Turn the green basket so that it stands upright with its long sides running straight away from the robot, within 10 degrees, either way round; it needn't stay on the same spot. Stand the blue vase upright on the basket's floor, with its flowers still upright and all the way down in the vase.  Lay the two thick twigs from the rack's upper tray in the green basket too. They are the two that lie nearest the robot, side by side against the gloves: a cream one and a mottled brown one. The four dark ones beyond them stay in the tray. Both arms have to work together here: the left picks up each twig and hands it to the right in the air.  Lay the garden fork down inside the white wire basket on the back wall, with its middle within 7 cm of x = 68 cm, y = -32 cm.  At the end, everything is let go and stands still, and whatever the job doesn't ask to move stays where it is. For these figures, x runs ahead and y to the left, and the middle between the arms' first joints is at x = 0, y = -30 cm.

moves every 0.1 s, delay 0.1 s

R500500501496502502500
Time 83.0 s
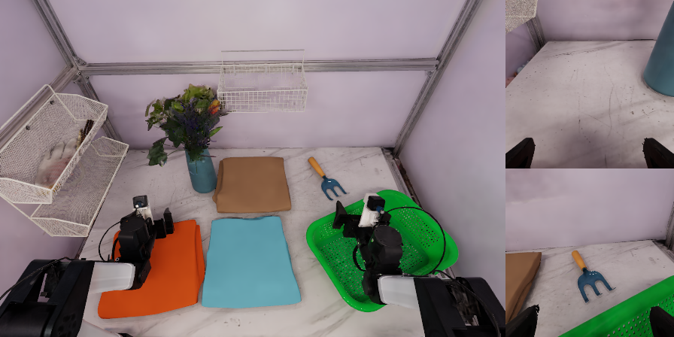C549 R569667361499509600600508500092 L416682362479534592598511518093

R501501501493505504500
R502500503487508507496
R502497505485511510500
R503500505481513512494
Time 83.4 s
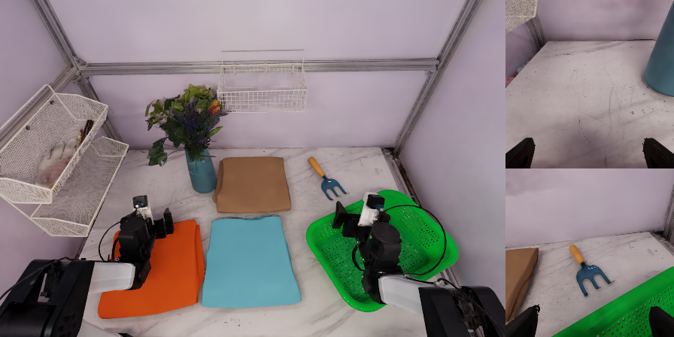C549 R569667361503516599599511495090 L416682362479534592598511518093

R505508502477515513500
R506514500474515513494
R506515498474515513500
R506513496474515513495
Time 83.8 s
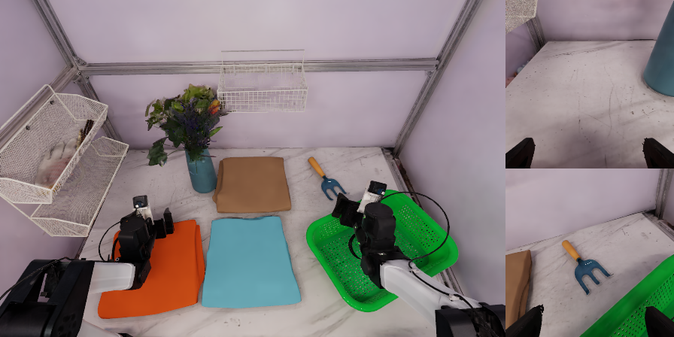C549 R570665364511533594596521481083 L416682362479534592598511518093

R505512495475516513500
R504513495474516512495
R504516494474515512500
R504518492473515512494
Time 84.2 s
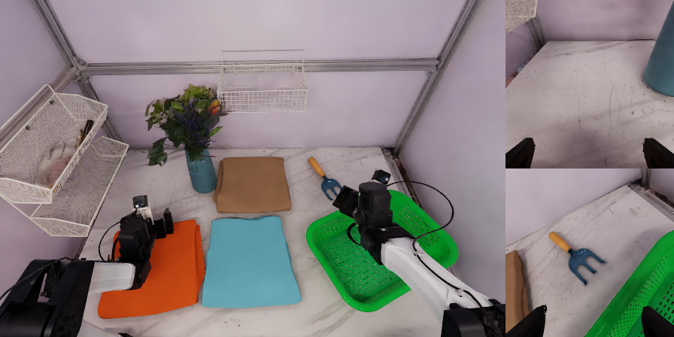C549 R571665366518553583589528463078 L416682362479534592598511518093

R504515491474515512500
R504513491474515512494
R504512491474515512500
R503512490474515513495
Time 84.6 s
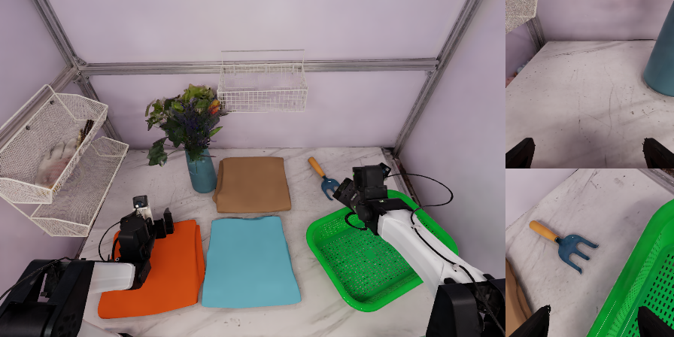C549 R570667367520571567580529447071 L416682362479534592598511518093

R504512489474515513500
R503511487474515513495
R502510486473515513500
R501509485473514513494
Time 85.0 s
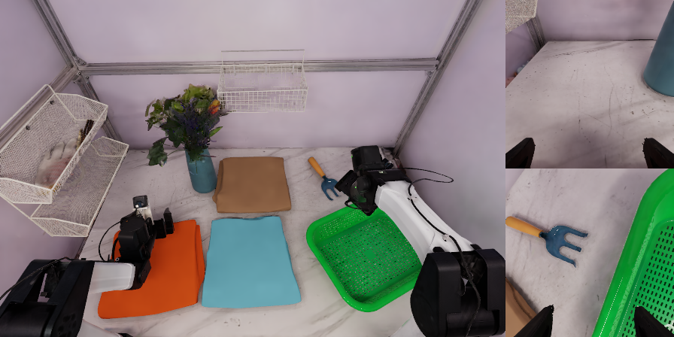C549 R571668369518585549568525431065 L416682362479534592598511518093

R501509485473514513500
R501509483473514513495
R501508482472514513500
R500507481475513512500
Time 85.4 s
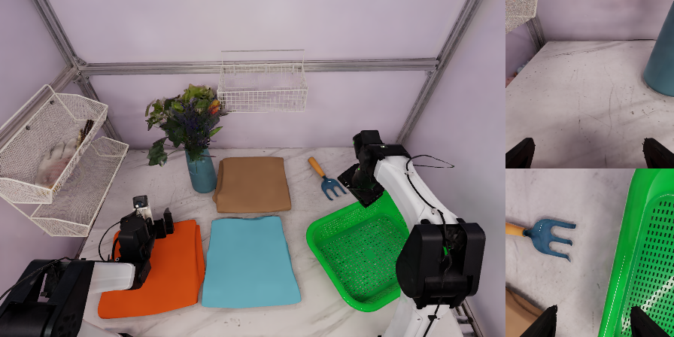C549 R572668370511595529555518418059 L416682362479534592598511518093

R499506480477511510500
R498505478482507507500
R498503480487504504500
R499503483491503503500
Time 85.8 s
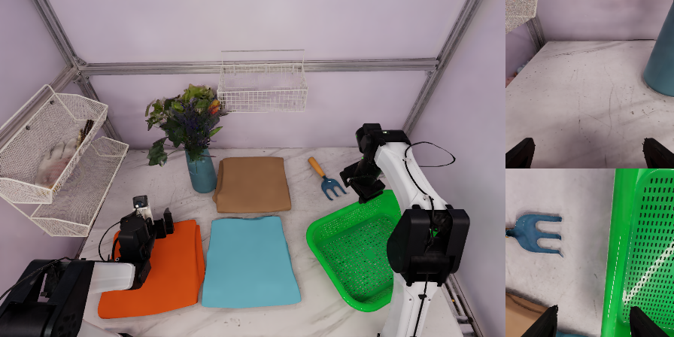C549 R572669370504599514546511412059 L416682362479534592598511518093

R500502487493502502500
R501501490494502501500
R501501491495502500500
R501501493496501500500
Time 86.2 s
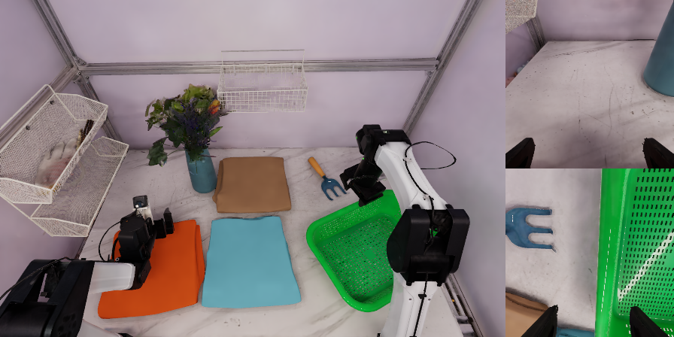C549 R571669367503599511545508411059 L416682362479534592598511518093

R501502495497501500500
R501502498
hold
hold
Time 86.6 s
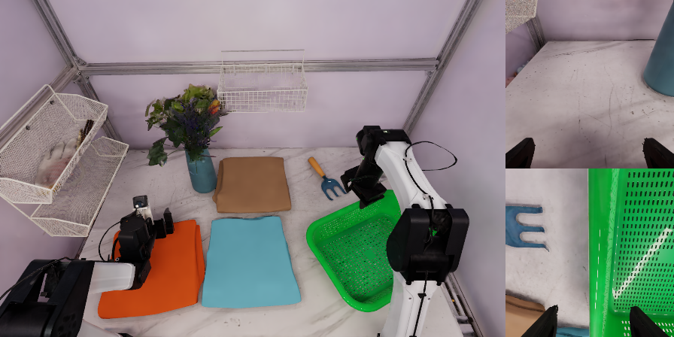C549 R572670366503600507544505410058 L416682362479534592598511518093

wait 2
R500508500499500500500
R501516499498500500500
R501526497496500500493
R502535496495500500493
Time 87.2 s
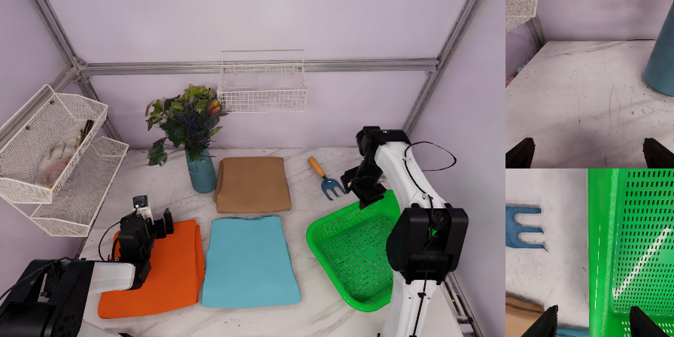C549 R572671365503600506543504410057 L416682362479534592598511518093

R502535498496500500494
R502531499497500500500
R501520502499500500460
R500511502500500500460
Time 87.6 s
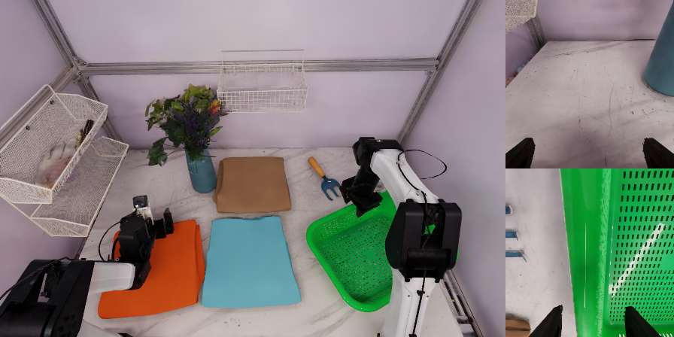C549 R572680364503600500543499410042 L416682362479534592598511518093

R500506502501500500477
R500506500500500500491
R500505500500500500491
R500506500500500500491
